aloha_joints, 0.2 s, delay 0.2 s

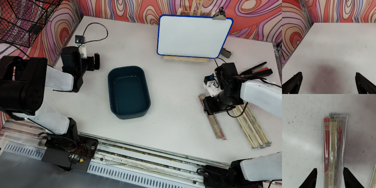R joints 19 87 48 -42 -1 -7, 255 -212 36, 14 7 -99, 44 -90 0, 48. L joints 7 86 22 42 -4 4, 379 369 92, 90 20 -39, 19 -98 -8, 91. Camera -126 -4 716, 49 12 -86, 22 -98 0
[0.128, 1.496, 0.379, 0.729, -0.065, 0.072, 1.00, 0.338, 1.514, 0.835, -0.742, -0.015, -0.120, 0.52]

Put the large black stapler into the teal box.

[0.128, 1.496, 0.379, 0.729, -0.065, 0.072, 1.00, 0.253, 1.490, 1.112, -1.041, 0.001, -0.058, 0.60]
